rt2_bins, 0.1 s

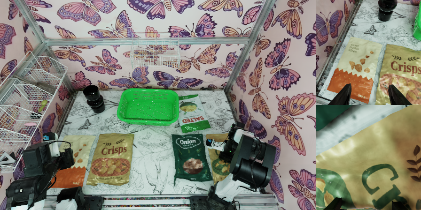R 225 -416 19, -1 0 -100, 88 -47 -1, 55. L 162 345 230, 69 19 -70, 26 -97 0, 55. Camera -112 -54 895, 63 0 -78, -1 -100 0

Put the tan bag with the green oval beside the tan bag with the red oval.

0 128 128 128 128 128 128 109 128 128 128 128 128 128 107
